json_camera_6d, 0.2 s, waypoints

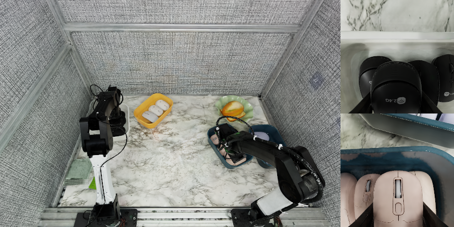R 334 198 910, 40 31 86, 41 78 -47, 59. L -316 59 1011, -20 55 81, -17 -83 52, 61. Camera 881, 1 -63 -77
{"right": {"position": [0.334, 0.198, 0.910], "rotation": [0.818, -0.546, -0.182, 0.414, 0.777, -0.474], "gripper": 0.059}, "left": {"position": [-0.316, 0.059, 1.011], "rotation": [-0.964, 0.036, -0.263, -0.174, -0.834, 0.523], "gripper": 0.061}}

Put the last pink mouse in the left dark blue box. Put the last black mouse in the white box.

{"right": {"position": [0.333, 0.194, 0.906], "rotation": [0.817, -0.547, -0.180, 0.414, 0.775, -0.477], "gripper": 0.073}, "left": {"position": [-0.316, 0.056, 1.007], "rotation": [-0.964, 0.036, -0.262, -0.173, -0.835, 0.522], "gripper": 0.070}}
